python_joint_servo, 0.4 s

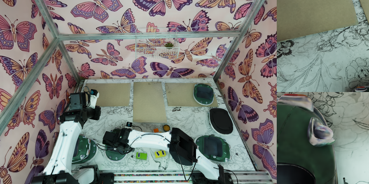R joints 75 135 111 -60 20 82, 185 142 38, 34 1 -94, -15 -99 -7, 44. L joints 5 67 58 -43 12 15, 317 301 204, 63 -15 -76, -23 -97 0, 24. Camera -116 61 883, 63 1 -77, -1 -100 -2
right.servo_j([1.302, 2.349, 1.944, -1.051, 0.349, 1.431])
right.gripper.move(0.044)
left.servo_j([0.096, 1.162, 1.010, -0.746, 0.203, 0.261])
left.gripper.move(0.024)

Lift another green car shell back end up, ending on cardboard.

right.servo_j([1.302, 2.349, 1.944, -1.055, 0.347, 1.431])
right.gripper.move(0.000)
